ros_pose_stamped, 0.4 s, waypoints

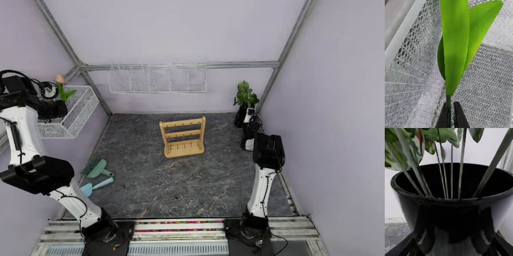R 599 -411 132, 100 -9 2, -9 -100 1, 78. L 444 540 327, 63 23 -74, 29 -95 -4, 4. Camera -51 -60 791, 64 -1 -77, -2 -100 0
right_pose: {position: {x: 0.5987, y: -0.4111, z: 0.1317}, orientation: {x: 0.700, y: -0.027, z: 0.713, w: 0.036}}
right_gripper: {position: 0.0784}
left_pose: {position: {x: 0.4443, y: 0.5402, z: 0.3272}, orientation: {x: -0.924, y: -0.131, z: -0.353, w: 0.073}}
left_gripper: {position: 0.0043}

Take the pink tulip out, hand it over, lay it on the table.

right_pose: {position: {x: 0.5969, y: -0.4105, z: 0.1075}, orientation: {x: 0.715, y: -0.033, z: 0.697, w: 0.030}}
right_gripper: {position: 0.0371}
left_pose: {position: {x: 0.4445, y: 0.5404, z: 0.3271}, orientation: {x: -0.924, y: -0.131, z: -0.353, w: 0.073}}
left_gripper: {position: 0.0000}
